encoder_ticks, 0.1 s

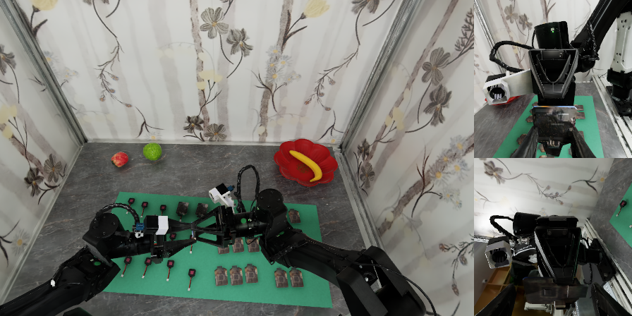R joints 36 88 43 45 -65 80, 208 41 261, -21 98 -1, 15 2 -99, 74. L joints -25 58 20 38 51 8, 204 60 252, 22 -98 -1, -96 -21 -16, 33. Camera -99 -41 874, 67 -1 -74, 3 -100 4
2458,3051,2538,2559,1310,2963,74,1766,2712,2281,2485,2630,2143,33

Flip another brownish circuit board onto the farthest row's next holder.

2448,3047,2532,2560,1300,2962,75,1778,2698,2276,2480,2643,2142,24
